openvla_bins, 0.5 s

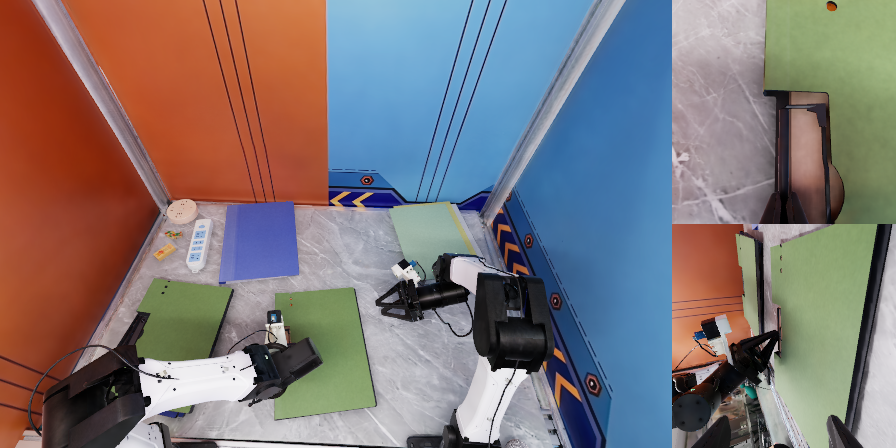R 120 208 787, -94 27 21, 34 60 72, 55. L -141 320 786, -11 10 99, 99 -7 11, 6. Camera 835, 1 -65 -76

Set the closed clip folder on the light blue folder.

128 128 128 128 128 128 151 128 104 100 129 131 127 0
